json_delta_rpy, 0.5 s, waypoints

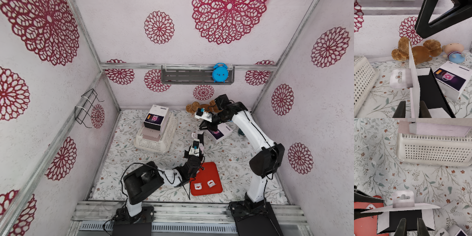R 379 -81 259, 13 65 -75, 98 -22 -2, 11. L 315 -43 184, 96 -27 -8, -27 -96 -2, 16. Camera -119 87 937, 65 -3 -76, -5 -100 0

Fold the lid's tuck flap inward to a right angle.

{"right": {"grip": 0.13}, "left": {"position": {"x": 2.0, "y": 6.7, "z": 3.1}, "rotation": {"roll": -0.2, "pitch": -0.6, "yaw": 2.5}}}
